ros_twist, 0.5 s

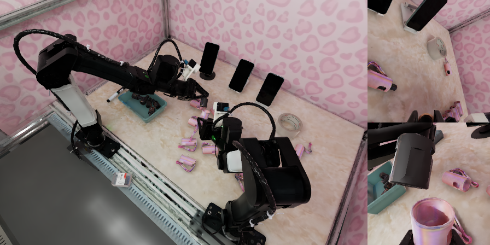R 270 -40 92, 50 82 -29, 71 -58 -41, 31. L 326 -5 166, 54 -75 -38, -24 -57 78, 13. Camera -169 -224 733, 49 31 -81, 53 -84 0

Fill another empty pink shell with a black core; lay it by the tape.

right_twist: {linear: {x: 0.000, y: 0.001, z: 0.004}, angular: {x: 0.01, y: -0.01, z: 0.00}}
right_gripper: {position: 0.000}
left_twist: {linear: {x: 0.004, y: -0.010, z: -0.009}, angular: {x: -0.04, y: 0.02, z: 0.00}}
left_gripper: {position: 0.000}
